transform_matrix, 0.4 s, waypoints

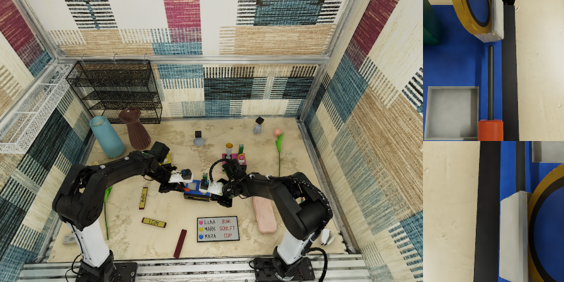R 263 -68 29, 8 61 -79, 99 -14 0, 3. L 295 59 63, -11 -61 -79, -99 16 1, 13. Camera -116 -60 887, 62 -1 -78, -3 -100 -1
right matrix: 0.115 0.990 0.085 0.263 0.783 -0.143 0.605 -0.068 0.611 -0.003 -0.791 0.029; gripper: 0.003
left matrix: -0.119 -0.987 -0.108 0.295 -0.779 0.160 -0.606 0.059 0.615 0.012 -0.788 0.063; gripper: 0.013

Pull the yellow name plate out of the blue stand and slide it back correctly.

right matrix: 0.115 0.990 0.084 0.263 0.783 -0.143 0.605 -0.068 0.611 -0.004 -0.792 0.029; gripper: 0.000
left matrix: -0.120 -0.989 -0.090 0.296 -0.797 0.150 -0.586 0.060 0.593 0.001 -0.806 0.046; gripper: 0.000
